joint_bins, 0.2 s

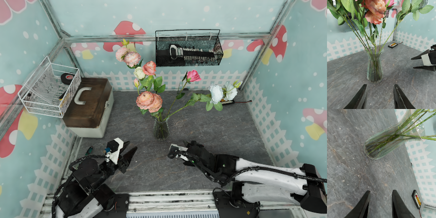R joints 69 61 41 -22 33 -27, 202 -60 181, 75 36 -56, 66 -34 66, 32. L joints -40 9 30 -28 -1 0, 160 172 276, 76 -63 -12, -64 -77 1, 35. Camera -126 52 889, 61 -2 -79, -2 -100 1

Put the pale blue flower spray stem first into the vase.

120 110 105 152 116 154 91 128 128 128 128 128 128 98
